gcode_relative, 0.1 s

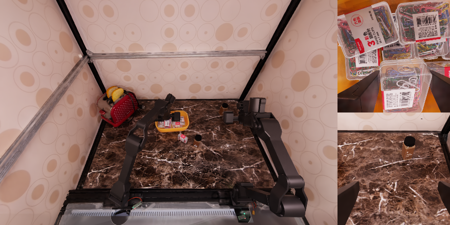R 350 -312 284, 76 -2 -65, -1 -100 1, 86. L 470 64 78, 28 -10 -96, -6 -99 9, 47. Camera -124 55 876, 64 0 -77, -1 -100 -1

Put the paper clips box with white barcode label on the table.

T2 G91 G1 X-2.1 Y-0.1 Z5.9 A0.2 B-0.7 C0.1 S33.4
